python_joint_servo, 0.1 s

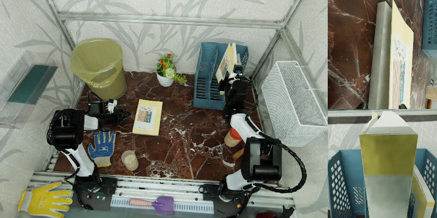R joints 3 89 55 32 6 0, 492 -304 290, 100 -7 -4, -7 -100 -1, 17. L joints 6 105 37 21 50 -38, 368 205 43, 49 -74 -46, 7 -49 87, 28. Camera -143 -29 938, 54 3 -84, 6 -100 0
right.servo_j([0.044, 1.547, 0.954, 0.550, 0.111, 0.006])
right.gripper.move(0.017)
left.servo_j([0.110, 1.826, 0.641, 0.366, 0.877, -0.667])
left.gripper.move(0.028)

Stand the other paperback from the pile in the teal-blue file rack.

right.servo_j([0.030, 1.687, 1.045, 0.646, 0.090, -0.005])
right.gripper.move(0.000)
